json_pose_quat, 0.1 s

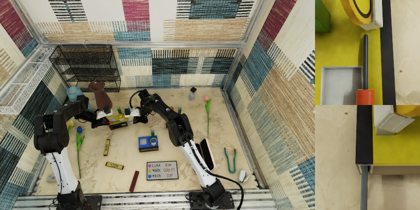R 438 78 30, -13 63 -76, 98 20 0, 4. L 423 240 55, 13 -62 -78, -98 -20 -1, 14. Camera -116 -60 887, 62 -1 -78, -3 -100 -1
{"right": {"position": [0.438, 0.078, 0.030], "rotation": [0.266, -0.594, -0.727, -0.217], "gripper": 0.004}, "left": {"position": [0.423, 0.240, 0.055], "rotation": [0.208, 0.727, -0.599, 0.263], "gripper": 0.014}}

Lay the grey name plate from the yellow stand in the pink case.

{"right": {"position": [0.439, 0.048, 0.026], "rotation": [0.252, -0.603, -0.730, -0.201], "gripper": 0.002}, "left": {"position": [0.419, 0.245, 0.048], "rotation": [0.202, 0.735, -0.600, 0.244], "gripper": 0.008}}
